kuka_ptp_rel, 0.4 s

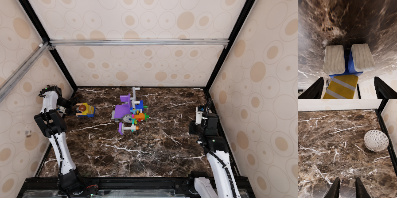R joints -3 49 46 -38 -1 0, 278 -320 209, 75 -3 -66, -4 -100 0, 27. L joints 24 153 144 -86 31 -69, 479 436 54, 16 -49 -85, 98 13 12, 81. Camera -109 -58 888, 64 -1 -77, 0 -100 1

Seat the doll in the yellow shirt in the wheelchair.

R: GRIP(27.4)
L: PTP_REL {A1 -1.09, A2 -0.34, A3 -4.01, A4 3.24, A5 -0.88, A6 -1.97}
L: GRIP(82.2)
